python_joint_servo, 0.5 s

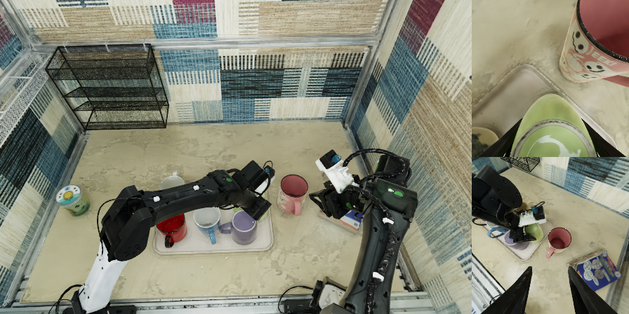R joints -29 57 65 -71 -43 -54, 234 -301 248, 61 43 -66, 58 -82 0, 54. L joints -57 127 104 -38 -5 -8, 312 -145 68, 33 -36 -87, -74 -67 0, 77. Camera -152 -79 870, 63 -1 -77, -3 -100 -2
right.servo_j([-0.500, 1.001, 1.137, -1.232, -0.750, -0.939])
right.gripper.move(0.054)
left.servo_j([-0.996, 2.221, 1.823, -0.658, -0.090, -0.136])
left.gripper.move(0.077)

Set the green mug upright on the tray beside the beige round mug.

right.gripper.move(0.056)
left.servo_j([-0.999, 2.212, 2.065, -1.021, -0.085, -0.141])
left.gripper.move(0.036)
